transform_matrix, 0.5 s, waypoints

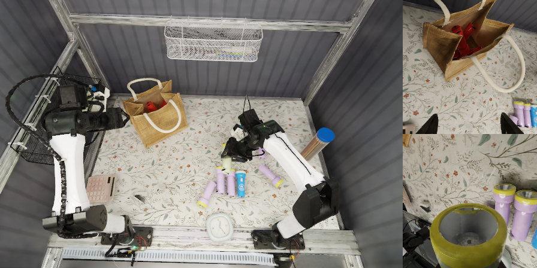R 276 -93 189, -2 53 -85, -6 -85 -53, 34. L 342 307 346, 60 -27 -75, -2 -94 33, 61. Camera -98 6 968, 53 1 -85, 2 -100 0
right matrix: 0.998 -0.065 -0.019 0.276 -0.045 -0.848 0.529 -0.093 -0.051 -0.527 -0.849 0.189; gripper: 0.034
left matrix: 0.796 -0.021 0.604 0.342 0.181 -0.945 -0.272 0.307 0.577 0.326 -0.749 0.346; gripper: 0.061

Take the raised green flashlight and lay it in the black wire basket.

right matrix: 0.999 -0.025 -0.038 0.314 0.016 -0.594 0.804 0.023 -0.043 -0.804 -0.593 0.247; gripper: 0.000
left matrix: 0.817 -0.018 0.576 0.287 0.370 -0.751 -0.547 0.199 0.442 0.661 -0.607 0.323; gripper: 0.062
